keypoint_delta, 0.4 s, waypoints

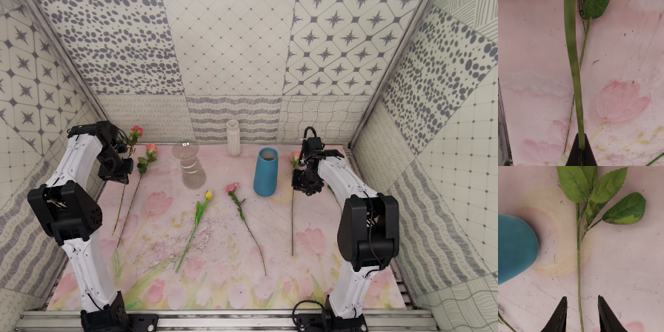R 197 705 466, -10 97 23, 97 14 -18, 31. L -457 677 480, -2 100 3, 98 2 18, 2. Camera 800, 0 77 63, 100 -1 0

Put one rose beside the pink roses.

R500500500504500500496499501 L490533506501500489510501490
